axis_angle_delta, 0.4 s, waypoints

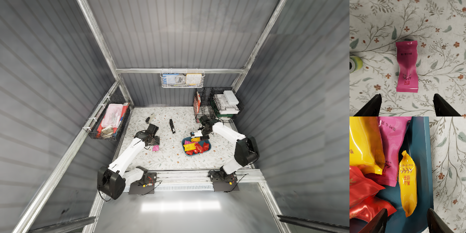R 287 -167 94, 9 16 -98, 99 9 11, 50. L 234 236 129, 33 1 -94, 10 -99 2, 67. Camera -114 66 882, 63 -1 -78, -2 -100 0

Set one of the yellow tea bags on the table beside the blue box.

right position: 0.0 1.0 -5.4; rotation: 0.75 0.44 0.50 2.1; gripper: 5.1
left position: 0.0 0.0 0.0; gripper: 6.8
